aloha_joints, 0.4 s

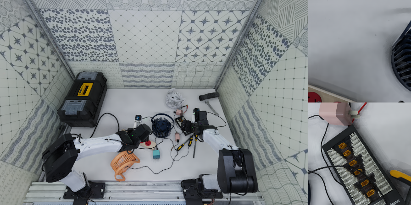R joints 1 80 41 -15 -6 14, 345 -275 80, 57 14 -81, -11 -97 -24, 80. L joints -57 95 56 -16 -35 -40, 300 30 103, 71 -7 -70, -8 -100 2, 71. Camera -100 -50 884, 62 0 -78, 0 -100 0
[-1.002, 1.652, 0.975, -0.283, -0.604, -0.698, 0.80, 0.012, 1.400, 0.717, -0.268, -0.112, 0.244, 0.90]

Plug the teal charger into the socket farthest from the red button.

[-1.152, 1.800, 1.218, -0.622, -0.656, -1.001, 0.75, 0.020, 1.449, 0.843, -0.535, -0.178, 0.304, 0.90]
